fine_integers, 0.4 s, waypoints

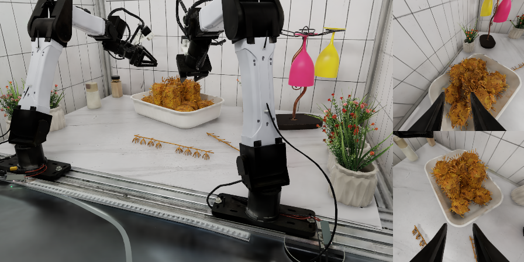R 403 8 185, 54 42 -73, 61 -79 0, 43. L 543 211 208, 50 -74 -45, -86 -50 -12, 42. Camera -503 -342 385, 87 31 -37, 34 -94 -1
40252,824,18458,-25684,-8735,-10217,4277,54264,21087,20849,20065,-12490,13271,4168

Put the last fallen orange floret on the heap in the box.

27469,-11041,12787,-28424,-8759,-5417,4382,54265,21087,20853,20063,-12498,13279,4212
